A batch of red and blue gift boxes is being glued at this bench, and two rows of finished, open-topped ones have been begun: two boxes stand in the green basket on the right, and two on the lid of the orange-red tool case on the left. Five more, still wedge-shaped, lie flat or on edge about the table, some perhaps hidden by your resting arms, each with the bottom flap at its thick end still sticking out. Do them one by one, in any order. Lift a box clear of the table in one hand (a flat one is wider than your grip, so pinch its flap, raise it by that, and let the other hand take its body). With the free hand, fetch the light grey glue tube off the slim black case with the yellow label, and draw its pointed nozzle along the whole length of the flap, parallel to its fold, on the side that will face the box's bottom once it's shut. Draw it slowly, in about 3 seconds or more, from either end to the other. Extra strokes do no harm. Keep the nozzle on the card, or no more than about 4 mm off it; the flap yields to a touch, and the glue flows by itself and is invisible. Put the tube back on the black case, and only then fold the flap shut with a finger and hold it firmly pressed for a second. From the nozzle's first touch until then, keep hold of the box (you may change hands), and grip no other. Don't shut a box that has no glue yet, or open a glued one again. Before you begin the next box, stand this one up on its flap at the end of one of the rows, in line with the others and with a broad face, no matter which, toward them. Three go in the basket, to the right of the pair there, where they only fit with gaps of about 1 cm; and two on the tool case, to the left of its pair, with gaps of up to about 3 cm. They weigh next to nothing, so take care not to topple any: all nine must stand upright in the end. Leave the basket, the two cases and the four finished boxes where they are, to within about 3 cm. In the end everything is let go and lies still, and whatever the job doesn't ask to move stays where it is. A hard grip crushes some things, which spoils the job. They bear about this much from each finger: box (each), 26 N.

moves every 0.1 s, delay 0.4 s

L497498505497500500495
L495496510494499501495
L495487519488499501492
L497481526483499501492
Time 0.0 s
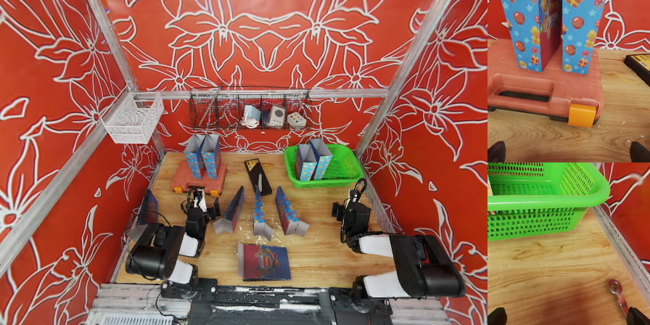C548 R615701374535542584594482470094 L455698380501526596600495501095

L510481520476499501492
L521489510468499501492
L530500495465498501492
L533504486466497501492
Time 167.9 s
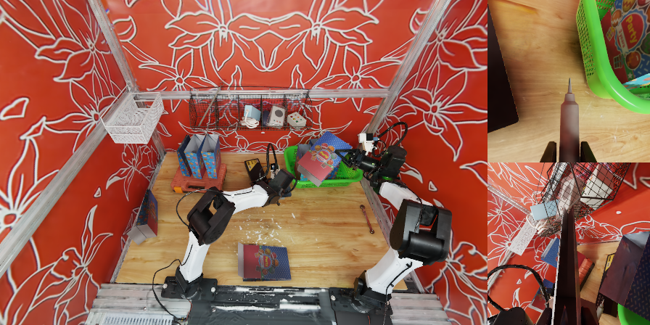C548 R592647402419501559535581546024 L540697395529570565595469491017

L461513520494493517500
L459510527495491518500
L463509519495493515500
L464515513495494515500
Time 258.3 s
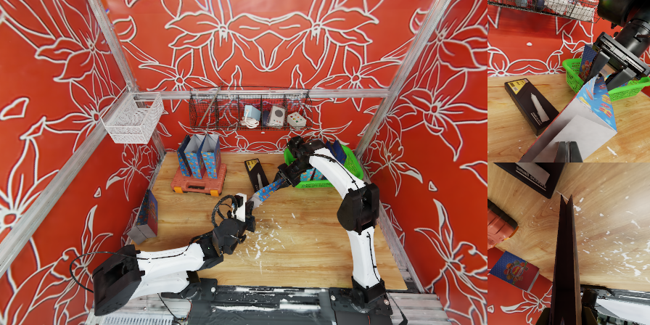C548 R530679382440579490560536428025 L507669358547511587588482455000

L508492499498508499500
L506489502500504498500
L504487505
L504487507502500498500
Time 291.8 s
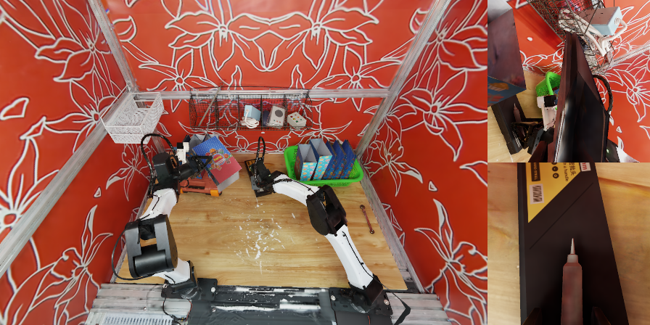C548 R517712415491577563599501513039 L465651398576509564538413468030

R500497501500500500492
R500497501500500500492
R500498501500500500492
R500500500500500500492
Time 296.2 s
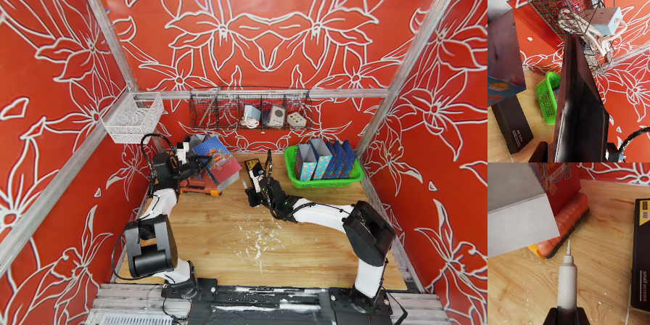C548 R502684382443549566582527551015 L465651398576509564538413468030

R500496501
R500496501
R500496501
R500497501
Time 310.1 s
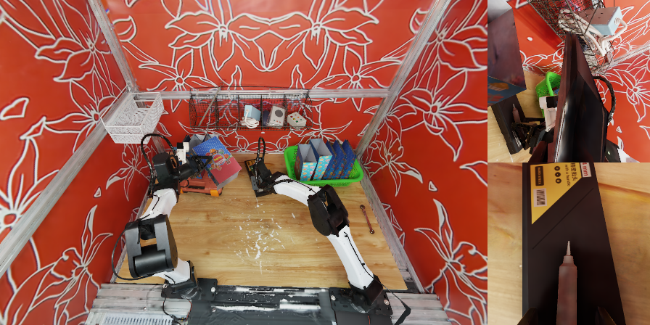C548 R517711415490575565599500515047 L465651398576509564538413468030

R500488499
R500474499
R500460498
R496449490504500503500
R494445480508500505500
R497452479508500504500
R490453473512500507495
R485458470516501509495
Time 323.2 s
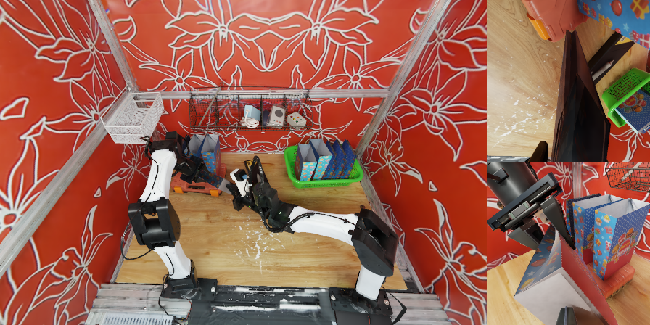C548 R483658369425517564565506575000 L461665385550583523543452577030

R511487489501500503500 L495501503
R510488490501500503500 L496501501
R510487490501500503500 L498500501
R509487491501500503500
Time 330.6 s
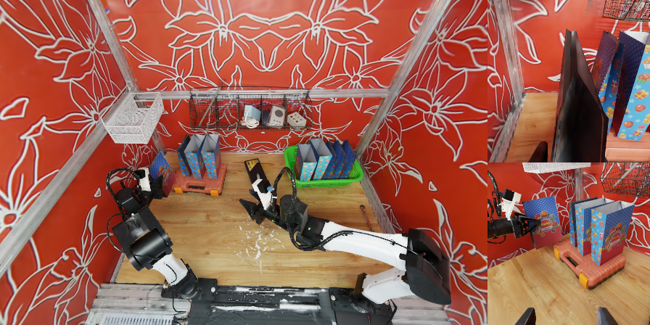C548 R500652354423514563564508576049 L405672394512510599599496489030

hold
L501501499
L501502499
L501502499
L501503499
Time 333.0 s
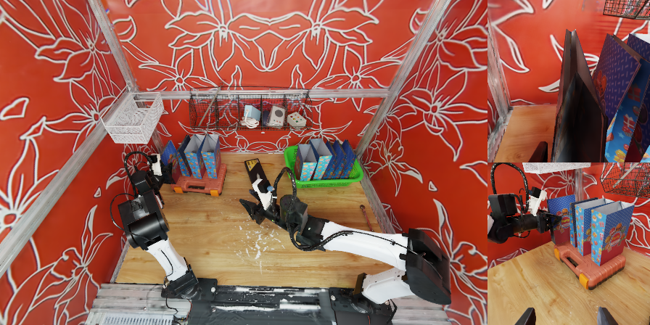C548 R500651354423514563564508576049 L410674415514511598599497486030

L499501523
L499503519
L499506516
L500507511
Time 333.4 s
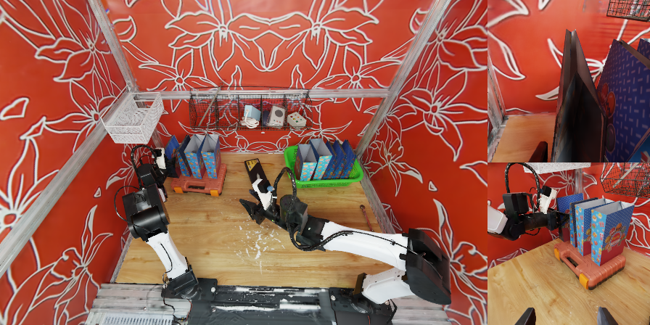C548 R500651354423514563564508576049 L412674425514510599599497486030

L501505508
L503502506
L504501505
L505503504
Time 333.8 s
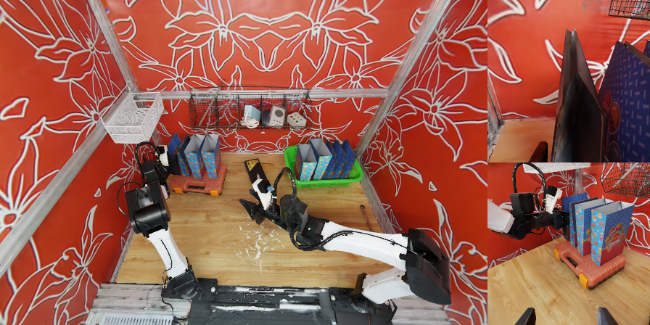C548 R500651354423514563564508576049 L413676429513511599599497487030

L505505502
L503506501
L501506501
L499503502
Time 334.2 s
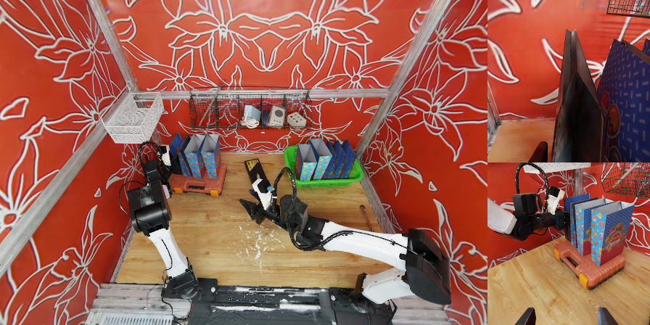C548 R500651354423514563564508576049 L415675430513510599599498487030

L498503502
L498503502
L498504502
L499504502
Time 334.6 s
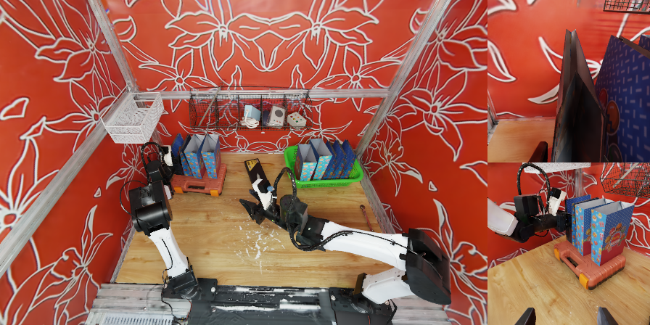C548 R500651354423514563564508576049 L417676429513510599599498487030

L499505502
L500504501
L500502501
hold
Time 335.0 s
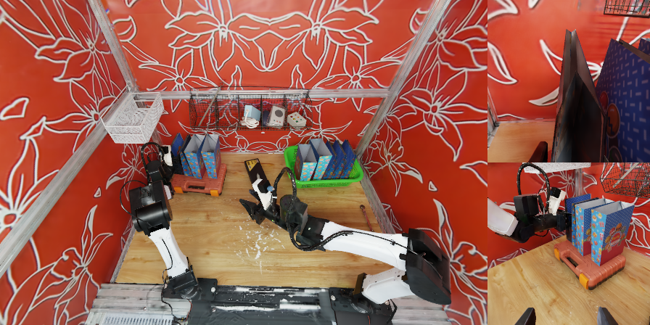C548 R500651354423514563564508576049 L416676430512509599599498488030

hold
L500500500500500500514
L500500500500500500514
L500500500500500500509
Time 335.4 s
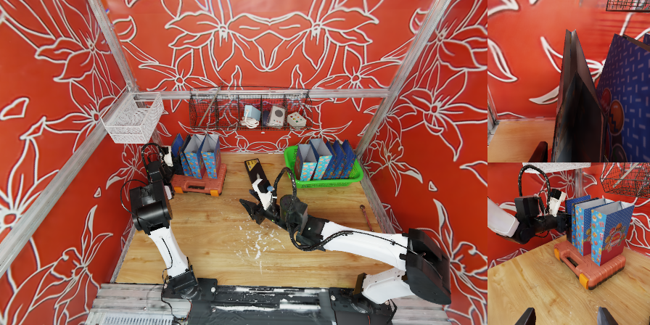C548 R500651354423514563564508576049 L416677430512509599599498488030

hold
hold
hold
L500497499
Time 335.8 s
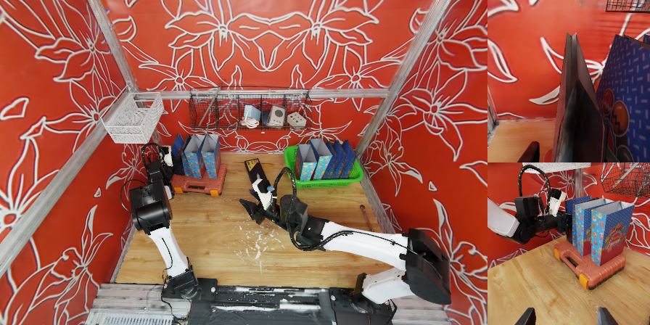C548 R500651354423514563564508576049 L416677430512509599599498488043

L499494498
L498486495
L497477492
L496468489
L496459486
L496463483
L494472480
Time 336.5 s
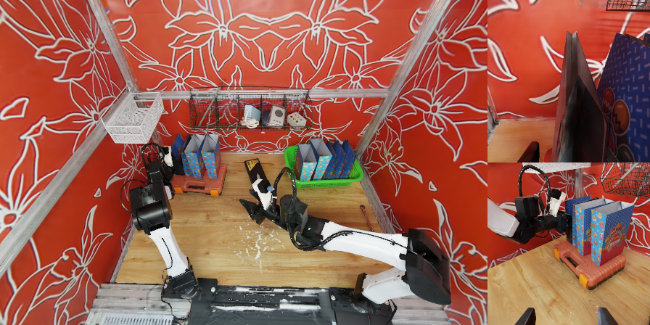C548 R500651354423514563564508576049 L416677430512510599599497488043

L493485476
L495494472
L495497464
L496494461
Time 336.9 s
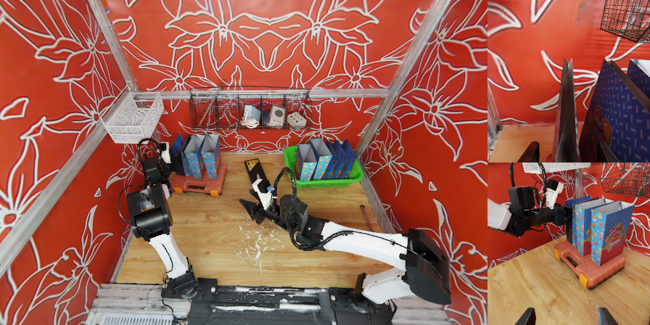C548 R500651354423514563564508576049 L417668427512508599599498489043

L496490468
L497488472
L499491476501502502500
L499493476
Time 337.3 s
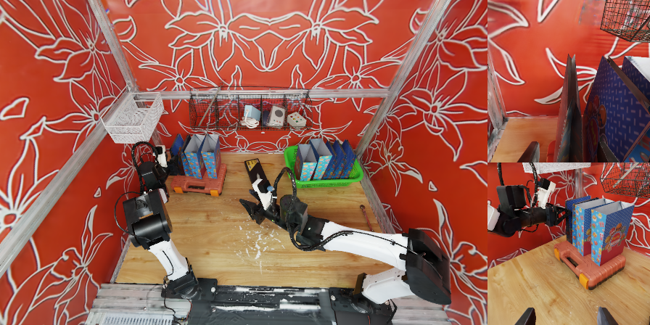C548 R500651354423514563564508576050 L415668419511510599599496490043

L499492479
L499492481
L499494483
L499495486
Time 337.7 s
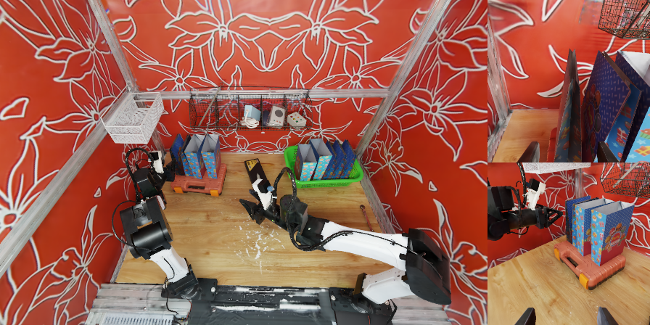C548 R500651354423514563564508576050 L414667411511510599599495490043

L500494487
L500494486
L499494485
L499494487
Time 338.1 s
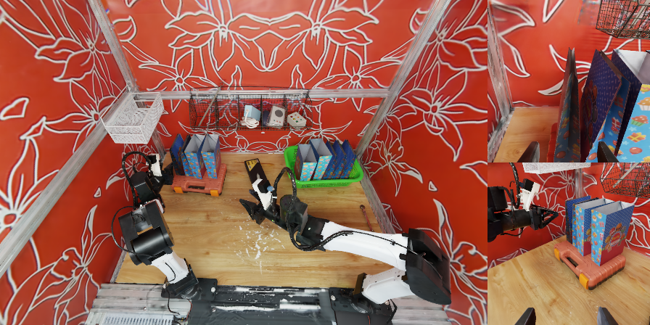C548 R500651354423514563564508576050 L413667407511510599599496489043

L499494491
L500495493
L500496494
L499495494
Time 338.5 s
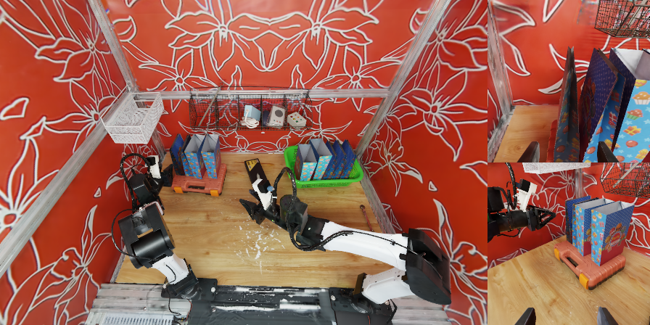C548 R500651354423514563564508576050 L413666405511510599599496489043

L499495494
L500496495
L501497496
L501501498
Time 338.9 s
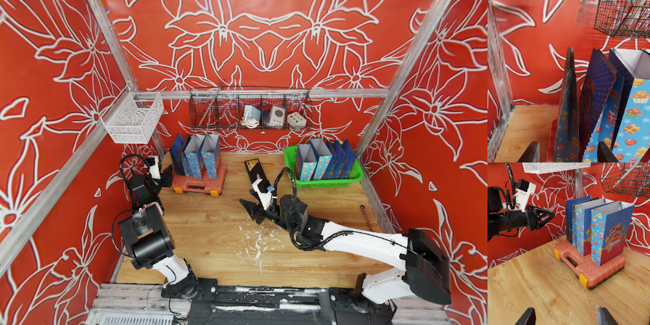C548 R500651354423514563564508576050 L413666404512510599599496489043

hold
hold
hold
hold
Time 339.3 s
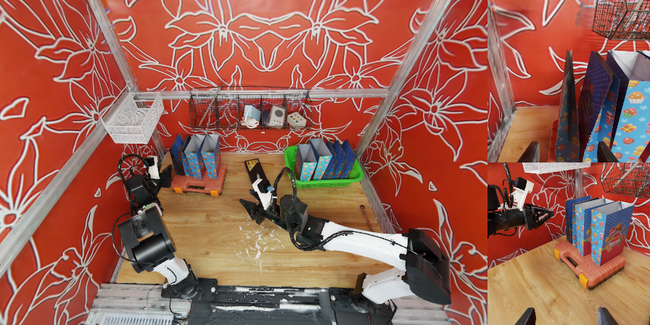C548 R500651354423514563564508576050 L413665403512509599599498488043

hold
hold
hold
hold
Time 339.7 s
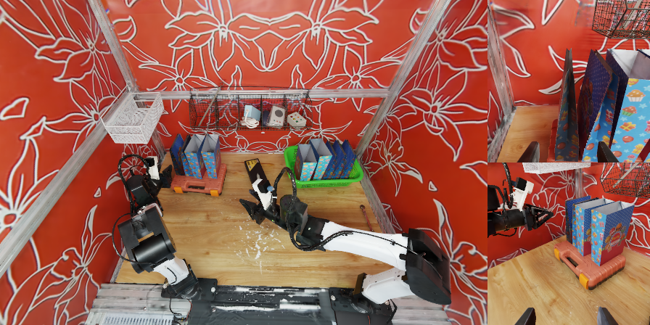C548 R500651354423514563564508576050 L413665402512509599599497488043

hold
hold
hold
hold
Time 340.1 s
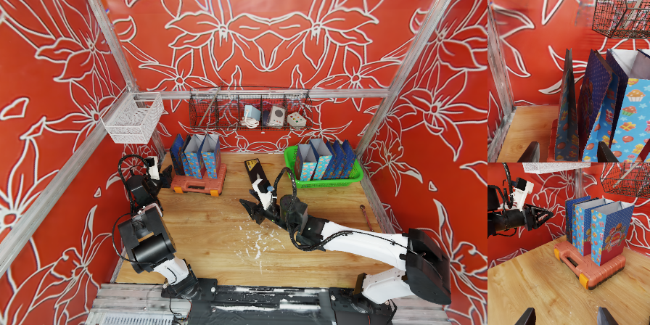C548 R500651354423514563564508576050 L413665402512509599599497488043

hold
hold
hold
hold
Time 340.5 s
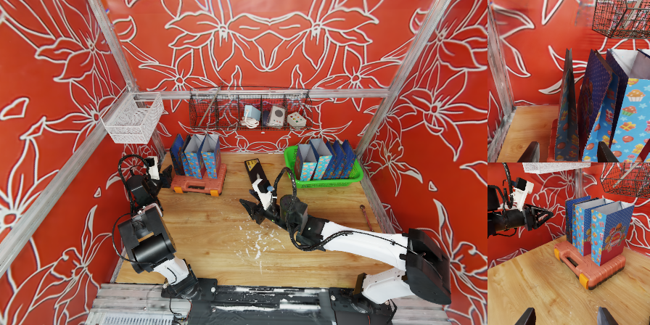C548 R500651354423514563564508576050 L413665402512509599599497488043

done
